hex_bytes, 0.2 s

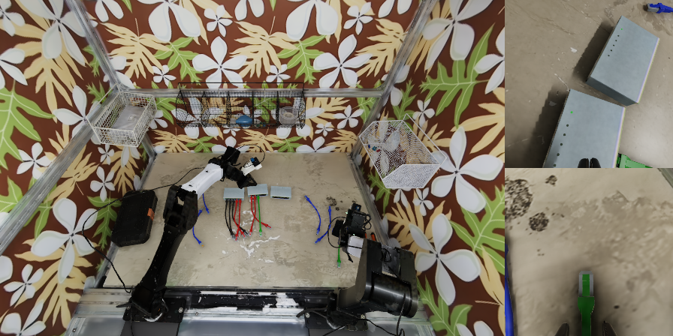R 378 858 399, 29 76 59, 90 0 -44, 25. L -5 820 606, 72 69 6, 33 -26 -91, 0. Camera 886, -1 76 65, 100 2 0

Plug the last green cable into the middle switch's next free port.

7F07FE843800800800BE07F9800809800800800FFF
